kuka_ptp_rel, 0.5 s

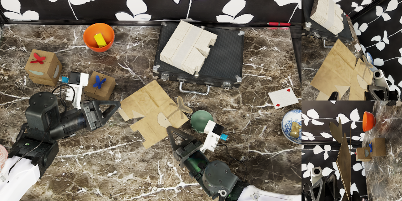R joints 55 78 14 61 19 90, 249 -43 166, 81 58 -6, -4 -5 -100, 2. L joints -14 66 38 6 42 -40, 302 111 220, 49 -83 -28, -36 -48 80, 30. Camera -1 -3 939, 40 2 -92, 1 -100 -2

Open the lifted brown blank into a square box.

R: PTP_REL {A1 -0.21, A2 -0.19, A3 0.05, A4 -0.12, A5 -0.27, A6 -0.38}
R: GRIP(0.0)
L: PTP_REL {A1 -0.01, A2 -0.14, A3 0.05, A4 -0.22, A5 -0.51, A6 0.12}
L: GRIP(30.2)
